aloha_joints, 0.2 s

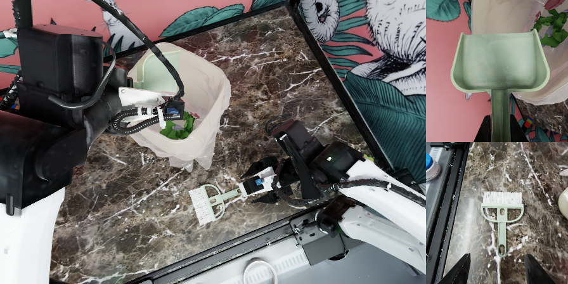R joints 21 63 34 -43 -43 -63, 155 -123 108, -2 72 -70, 100 1 -2, 60. L joints -36 110 140 -78 -12 88, 388 64 363, 63 -22 -74, -63 40 -66, 18. Camera 131 -10 750, 26 -10 -96, -36 -93 0
[-0.628, 1.926, 2.451, -1.364, -0.215, 1.528, 0.18, 0.359, 1.093, 0.600, -0.754, -0.742, -1.101, 0.61]

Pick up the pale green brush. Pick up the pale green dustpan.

[-0.486, 1.856, 2.493, -1.438, 0.036, 1.431, 0.00, 0.359, 1.093, 0.600, -0.754, -0.742, -1.101, 0.61]
